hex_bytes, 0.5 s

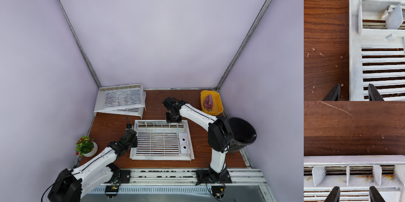R 134 791 454, 1 98 21, 100 -1 -1, 41. L -149 832 332, 12 81 57, 99 -11 -5, 41. Camera 891, -2 78 63, 100 2 0

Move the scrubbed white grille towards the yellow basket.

5C09FF73D85095681E8CC96673268E7A98D370C8D3
